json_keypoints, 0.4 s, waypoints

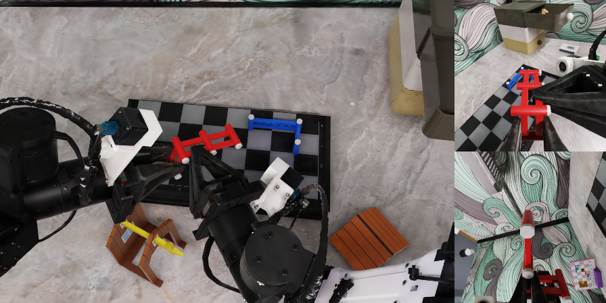R 273 33 203, 89 46 7, -7 29 -95, 4. L 271 69 194, 45 -83 -33, -89 -45 -7, 21. Camera -24 -11 731, 50 1 -87, 1 -100 -1
{"right": {"points": [166.1, -21.6, 194.1, 273.5, 29.5, 214.1, 271.7, 36.6, 190.9]}, "left": {"points": [216.9, 168.9, 233.7, 252.2, 59.8, 192.9, 288.8, 78.3, 195.8]}}

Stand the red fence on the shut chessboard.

{"right": {"points": [165.7, -25.5, 194.3, 273.4, 25.0, 212.8, 271.8, 31.3, 193.9]}, "left": {"points": [220.1, 166.8, 232.0, 264.9, 61.0, 196.1, 282.8, 69.8, 197.9]}}
